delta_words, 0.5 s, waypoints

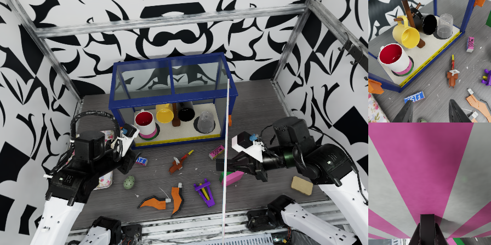R 127 572 230, -84 53 7, 16 13 98, 14. L -181 614 308, 44 62 65, 79 8 -61, 40. Camera 889, -2 83 56, 100 3 0

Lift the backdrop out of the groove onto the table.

R right 68 down 22 away 35 tipnear 13 cw 36 tipright 9 close 14 L left 73 down 35 away 15 tipnear 8 ccw 14 open 1
